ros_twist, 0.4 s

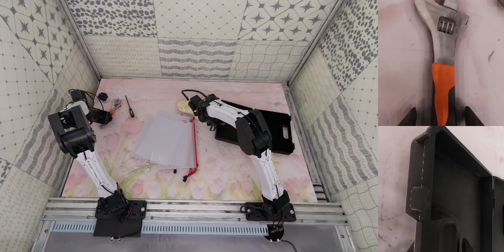R 434 -140 52, 42 -60 -68, -9 -77 63, 42. L 445 470 16, 46 -15 -87, -28 -96 1, 50. Camera -154 46 889, 54 -1 -84, 1 -100 2

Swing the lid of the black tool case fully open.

right_twist: {linear: {x: -0.026, y: 0.036, z: -0.012}, angular: {x: -0.06, y: 0.00, z: 0.00}}
right_gripper: {position: 0.042}
left_twist: {linear: {x: 0.000, y: 0.000, z: 0.000}, angular: {x: 0.00, y: 0.00, z: 0.00}}
left_gripper: {position: 0.050}
